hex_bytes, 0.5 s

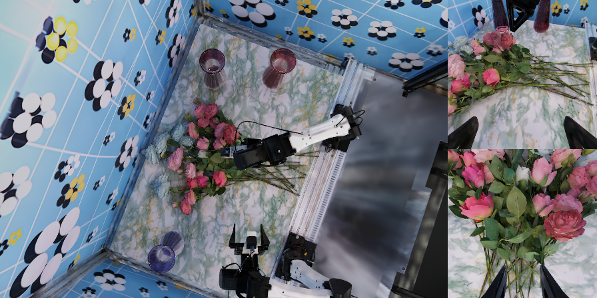R 67 1011 46, -37 93 1, 2 0 100, 34. L 86 991 -222, 1 47 88, 100 0 -1, 92. Camera 1210, 0 100 6, 100 0 0

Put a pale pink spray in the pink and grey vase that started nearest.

7AD70D91F8216E27D3C1480080080080080080000D
